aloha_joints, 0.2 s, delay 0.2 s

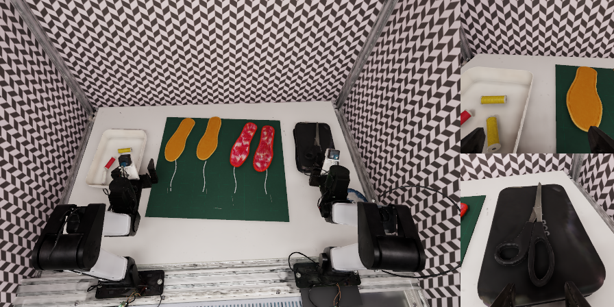R joints -7 82 16 42 2 2, 354 -354 70, 89 -16 -43, -17 -98 0, 44. L joints -2 89 13 65 -4 -2, 371 307 107, 98 4 -20, 5 -100 2, 93. Camera -94 8 877, 54 -3 -84, -5 -100 1
[-0.027, 1.553, 0.228, 1.136, -0.061, -0.036, 1.00, -0.119, 1.436, 0.277, 0.729, 0.041, 0.031, 0.47]

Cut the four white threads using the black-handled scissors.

[-0.027, 1.553, 0.228, 1.136, -0.061, -0.036, 1.00, -0.121, 1.467, 0.290, 0.749, 0.039, 0.025, 0.46]
